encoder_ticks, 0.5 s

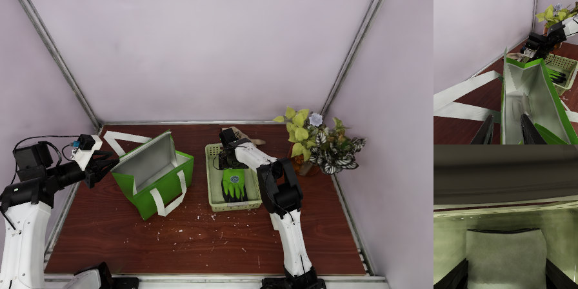R joints 25 130 100 -40 9 21, 483 -122 18, 36 -2 -93, 2 -100 3, 74. L joints 19 61 68 -46 55 42, 293 259 331, 69 -63 -36, -71 -69 -14, 30. Camera -107 -59 885, 63 1 -77, 1 -100 -1
2329,3533,3190,1597,2150,2287,74,2264,2745,2823,1529,2675,2529,30

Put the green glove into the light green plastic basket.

2329,3533,3190,1598,2150,2288,91,2264,2745,2823,1529,2677,2529,30
